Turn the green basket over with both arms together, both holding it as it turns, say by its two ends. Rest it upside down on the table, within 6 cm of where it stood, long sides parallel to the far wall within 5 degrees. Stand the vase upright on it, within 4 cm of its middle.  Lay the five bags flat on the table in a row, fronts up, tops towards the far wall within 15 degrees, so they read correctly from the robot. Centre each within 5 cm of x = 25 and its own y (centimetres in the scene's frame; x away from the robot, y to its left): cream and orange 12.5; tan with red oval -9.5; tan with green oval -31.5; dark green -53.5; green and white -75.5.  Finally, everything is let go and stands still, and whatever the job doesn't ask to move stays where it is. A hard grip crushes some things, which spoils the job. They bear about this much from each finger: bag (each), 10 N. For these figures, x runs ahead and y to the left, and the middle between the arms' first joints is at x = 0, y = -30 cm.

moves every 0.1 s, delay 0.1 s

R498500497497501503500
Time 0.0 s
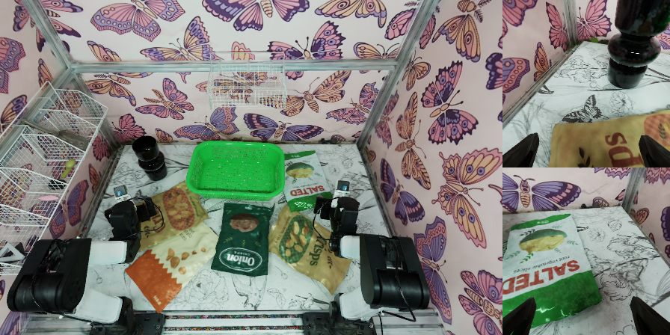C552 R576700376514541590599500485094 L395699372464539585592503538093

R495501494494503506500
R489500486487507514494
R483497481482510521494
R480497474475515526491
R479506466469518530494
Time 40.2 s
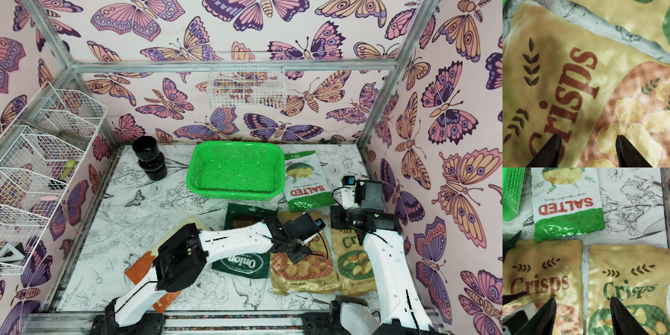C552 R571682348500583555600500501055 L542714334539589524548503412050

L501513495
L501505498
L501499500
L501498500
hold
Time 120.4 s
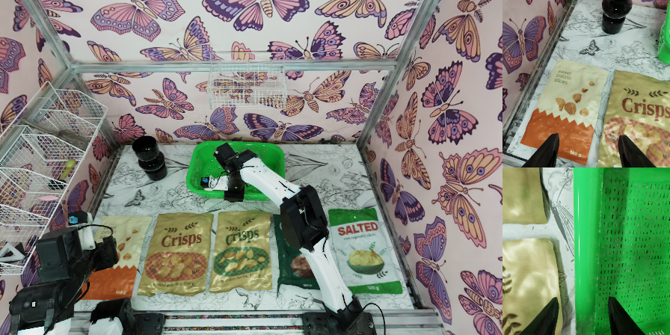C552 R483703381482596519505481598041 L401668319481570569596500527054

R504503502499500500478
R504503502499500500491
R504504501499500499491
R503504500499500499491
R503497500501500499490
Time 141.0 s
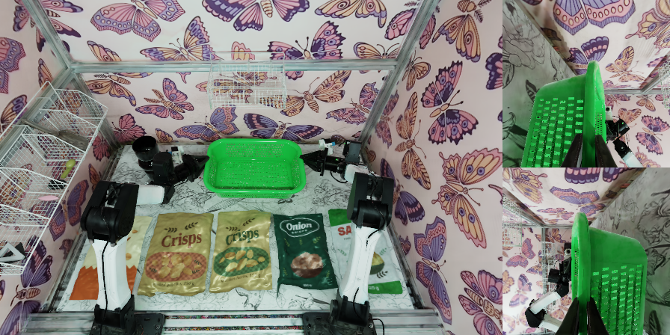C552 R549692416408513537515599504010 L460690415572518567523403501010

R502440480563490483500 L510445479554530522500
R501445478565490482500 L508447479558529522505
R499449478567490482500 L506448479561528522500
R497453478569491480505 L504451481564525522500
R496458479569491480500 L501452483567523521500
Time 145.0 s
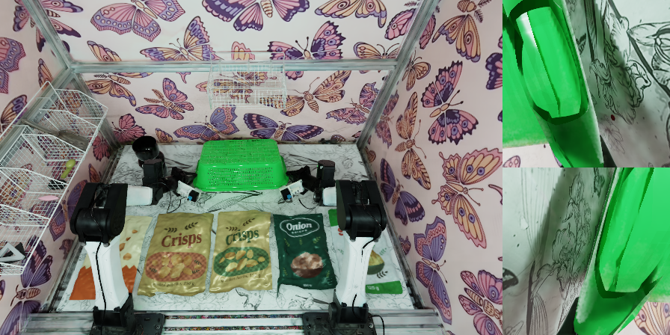C552 R538709412439539569472408528008 L445711408563546563469589466009

R492515492494499499500 L499510506500497502500
R492515491494499500500 L499509506500497502500
R492515491494498500500 L499509506500497502500
R492515491494498500500 L499509506500497502500
R492514491494498500500 L499508505499497502500
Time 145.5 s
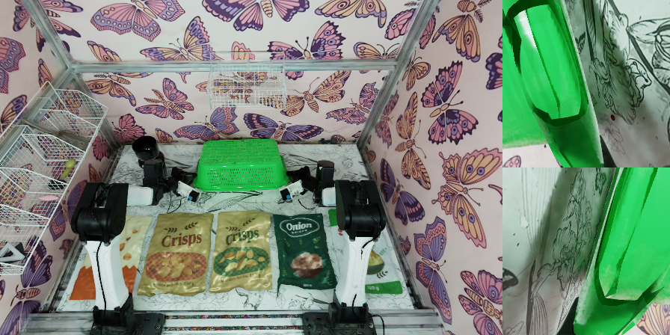C552 R538709412440539569472408527008 L445711408563545564469589467009

R492513491494498501500 L499508505499497502500
R492512491494498501500 L499508505499497502500
R491514489494498501500 L498509507499497502500
R490515486494498501500 L498511509499497502500
R489517483494498501500 L497513511499497502500
R488519480493497501500 L496515513498496501500
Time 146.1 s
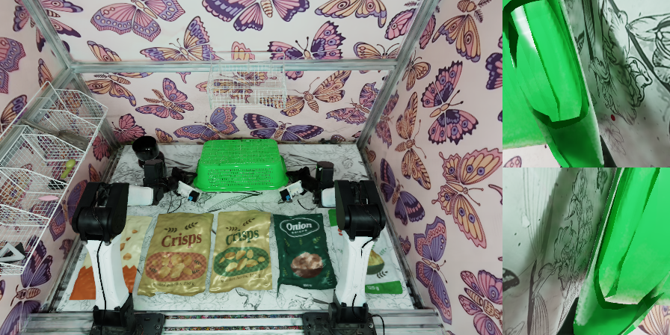C552 R538710412441539571471408527008 L445712409562545564468589468009

R487521480493496502500 L496517511498496501500
R487523479492495502500 L495518510497495500505
R486523480491494503500 L495519507496495500500
R486523481490494503500 L495519506496495500500
R485522481490493504500 L495518505495495500500
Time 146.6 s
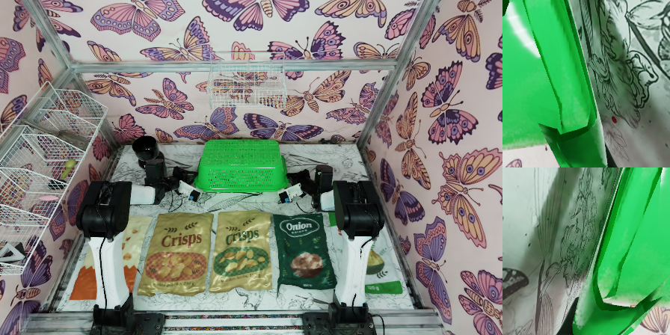C552 R538712411444538573470408525008 L445713411563544564467590471010

R485521481490493504500 L494517504495495500500
R485521481489493504514 L494516503494495500514
R485520481489493504513 L494516503494495500511
R488513485492494504508 L497509504498497500507
R495491498501496504500 L502489509506501499500
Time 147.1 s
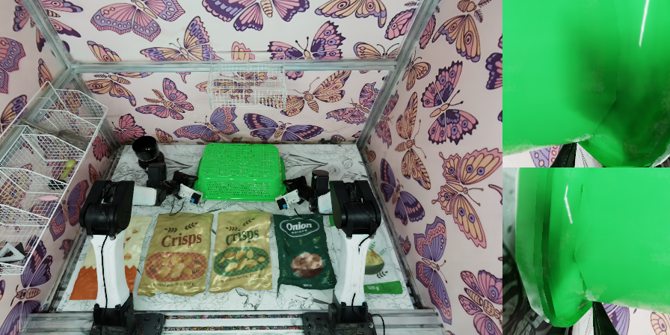C552 R536720406442545568469411533020 L443721410558551563468586460021

R495492498500496504500 L502490508506501499500
R495492498500496504500 L502490507506502499500
R502492499500497503500 L498490505506503499500
R508492499501498502500 L493490504505503499500
R513492501 L489490502505503499500
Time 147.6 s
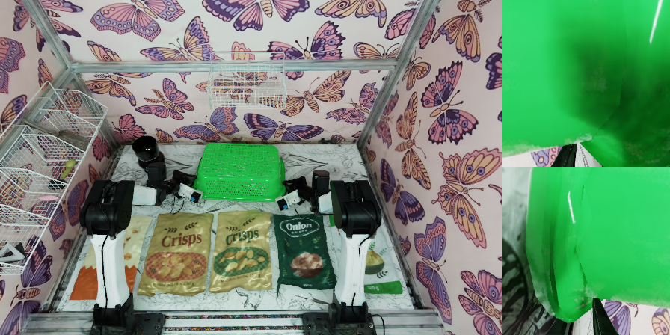C552 R535720405439545565471410534020 L442721411557551564469586460021

R517492503 L488491501504503499500
R520492505503502499500 L487490501504503499500
R520492507504504498500 L488491501504503499500
R523492509504505497500 L488490501504502500500
R525492510504506496500 L488490501504502500500
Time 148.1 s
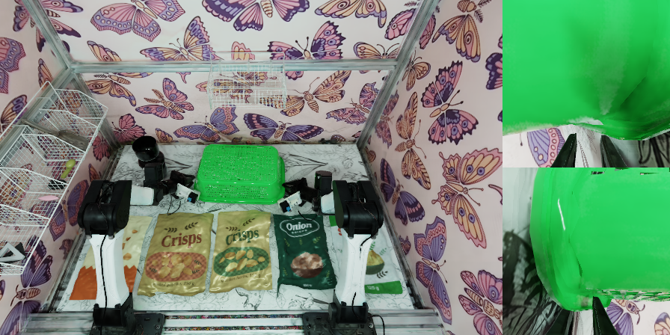C552 R535720402433543560473410534020 L440721411559550564469586460021

R528492511504507496500 L487491501504502500500
R527492512505507496500 L487491501504502500500
R526492513505508495500 L489490501504502500500
R524492514505508495500 L492490501504502501500
R522492514505508495500 L494490502504502501500
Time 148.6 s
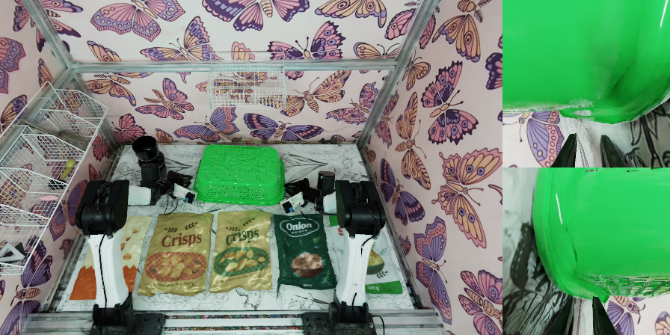C552 R536720402431543559473410534020 L438721411559550564469587461021

R522492514505508495500 L494490502504502500500
R522492514505509495500 L494490502504501500500
R520492514505508495500 L494490502504501500500
R515492512504507495500 L495491502504501500500
R509493509504504496500 L498491502504501500500
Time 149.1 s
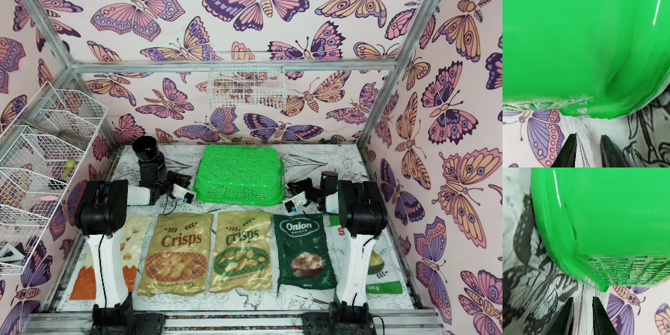C552 R540720403435543562473410534020 L436721411559550564469587461021

R503493507503502498500 L500491502503501500500
R500493505 L501492502
R499494503 L501492502
R499495501 L500493502
R498497501 L500493502
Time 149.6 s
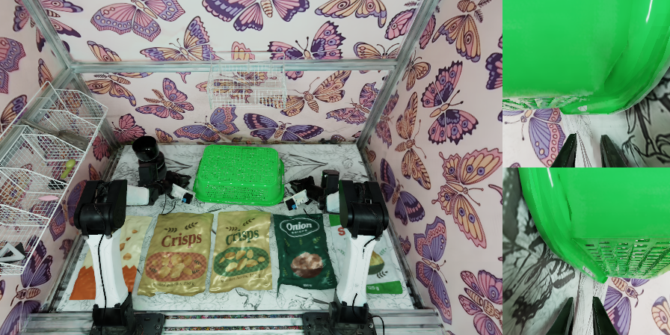C552 R542718405438544565471410533020 L436721411560549563468587462021

R498498500 L500493502
R498499500 L500494501
L500495501
L500497500
hold
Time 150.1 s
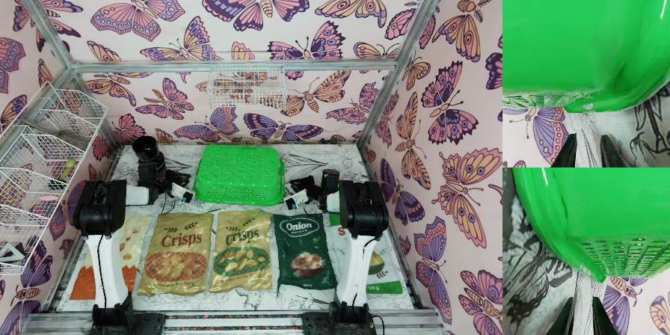C552 R542718405438544565471410533020 L436719411560548564468588464021

hold
L500502499
L500502499
L500502499
L500502499
L500502499
hold
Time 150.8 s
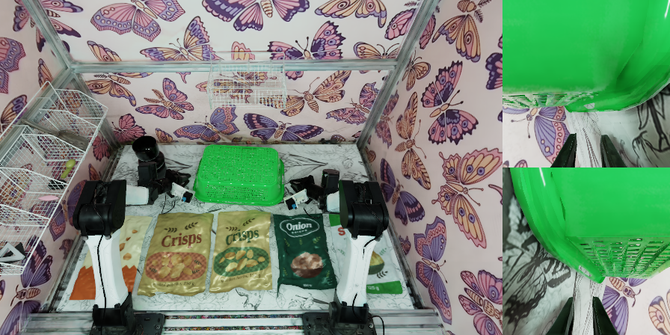C552 R542718405438543565471410532020 L436718411560548565468588464021

R500496499 L499496498
R501491497 L499490497
R502480495497502501500 L499475493498499499500
R503470492494503503500 L499463489496497497500
R502470491486507507500 L504454482487492492495
R502477489478510510500 L509454477479487487495
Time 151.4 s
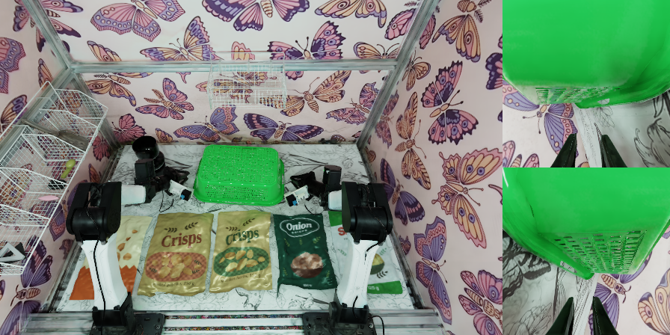C552 R542709405438542566473409532020 L436709409560547565470588464020

R501491490467515514493 L515461474469480482493
R500499493459518517493 L518472471461475478495
R500503493454522519493 L514490479456471476495
R498505491451524519500 L505502490454467476500
R496506488449526518500 L496512505454464478500
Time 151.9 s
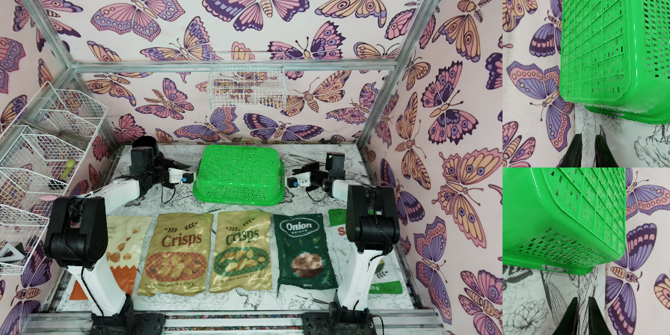C552 R542700406439551561498422563011 L443690401557553562500576435010

R496505487448527517500 L490519513455462479500
R497507487449529515500 L489529517456463480500
R497513485448529514500 L490541515455464481500
R496526485451526511494 L493545512458467483500
R495536485454523509494 L495543511463471485500
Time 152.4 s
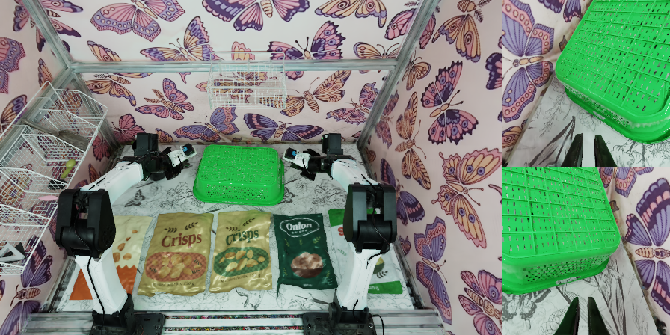C552 R540691408442564550534463586008 L441691408549567556547534418010

R493545487462518506494 L499542511470476488491
R492547490469514504500 L502543511476481491491
R491547496479509501500 L505545510482487495500
R491546501485506499500 L507545510487491498500
R493540502490503498500 L508538508492495500500
